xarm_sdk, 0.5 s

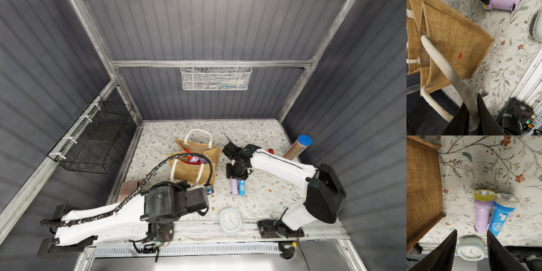R 225 -101 95, 0 8 -100, -10 -99 -8, 46. L 130 129 214, 56 -9 -82, -81 -25 -53, 10. Camera -51 61 796, 63 -1 -78, -2 -100 0
right.set_servo_cartesian([225.4, -101.3, 94.6, -175.3, 0.4, -5.7])
right.set_gripper_position(434)
left.set_servo_cartesian([130.2, 129.5, 214.4, -147.3, -12.4, -80.8])
left.set_gripper_position(94)

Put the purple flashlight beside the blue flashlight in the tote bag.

right.set_servo_cartesian([218.4, -114.1, 74.1, -180.3, 0.7, -8.3])
left.set_servo_cartesian([132.1, 127.8, 216.0, -146.7, -12.9, -81.0])
left.set_gripper_position(0)
